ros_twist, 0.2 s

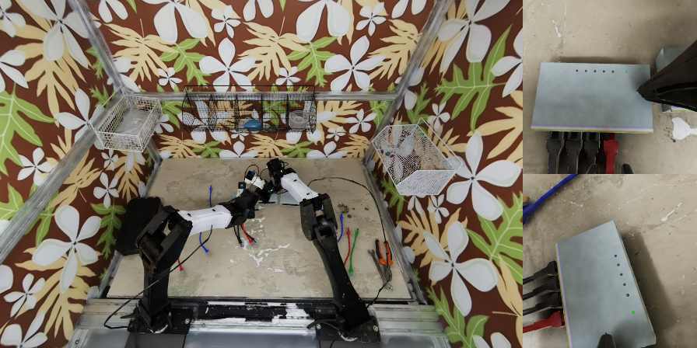R 483 27 39, -2 73 -68, 93 -23 -28, 0. L 421 60 56, 67 2 -75, 4 -100 0, 13. Camera -97 -48 886, 65 4 -76, 4 -100 -2

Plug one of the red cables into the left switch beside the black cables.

right_twist: {linear: {x: -0.001, y: -0.002, z: 0.119}, angular: {x: 0.11, y: 0.01, z: -0.07}}
right_gripper: {position: 0.000}
left_twist: {linear: {x: -0.052, y: 0.112, z: 0.014}, angular: {x: -0.05, y: 0.12, z: 0.14}}
left_gripper: {position: 0.030}
